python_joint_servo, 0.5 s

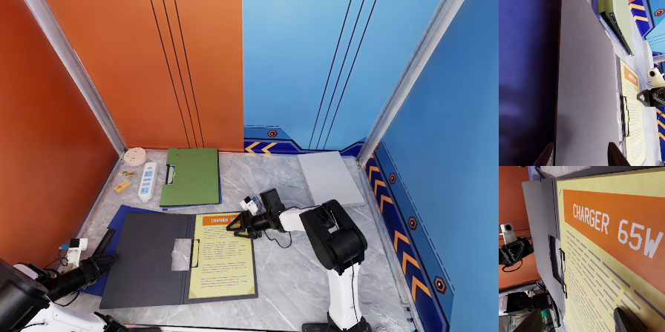R joints 25 119 59 5 -59 40, 320 0 38, -8 90 -43, 4 -42 -90, 55. L joints 61 100 42 -56 59 52, 215 390 57, 66 -60 -46, 3 -59 81, 39. Camera -56 -40 835, 65 -2 -76, -2 -100 1
right.servo_j([0.432, 2.081, 1.038, 0.087, -1.026, 0.702])
right.gripper.move(0.055)
left.servo_j([1.070, 1.744, 0.726, -0.979, 1.037, 0.903])
left.gripper.move(0.039)

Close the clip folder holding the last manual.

right.servo_j([0.434, 2.085, 1.045, 0.055, -1.017, 0.692])
right.gripper.move(0.056)
left.servo_j([1.070, 1.727, 0.724, -1.041, 1.062, 0.895])
left.gripper.move(0.040)
